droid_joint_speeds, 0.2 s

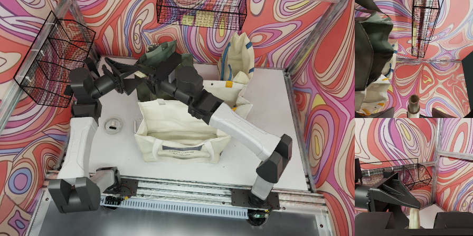R joints 56 103 103 -1 -4 0, 303 173 383, 50 87 -2, 87 -50 0, 15. L joints 10 63 58 3 52 -90, 316 196 387, 74 -67 -2, 3 0 100, 62. Camera -155 27 961, 48 3 -88, 9 -100 1

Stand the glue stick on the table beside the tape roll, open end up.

[0.00, 0.00, 0.00, 0.00, 0.00, 0.00, 1.00, 0.00, 0.00, 0.00, 0.00, 0.00, 0.00, 0.19]
